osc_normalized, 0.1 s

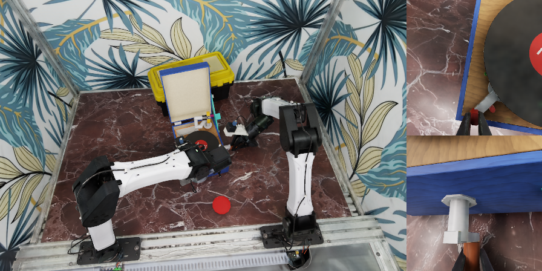R 353 -159 25, -25 68 -69, 97 18 -17, 15. L 229 27 110, 47 18 -86, 36 -93 0, 11. Camera -139 -7 882, 55 -3 -84, -8 -100 -1

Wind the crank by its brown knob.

[0.000, 0.000, 0.000, 0.004, 0.003, 0.007, 1.00, 0.000, 0.000, 0.000, 0.000, 0.000, 0.000, 1.00]
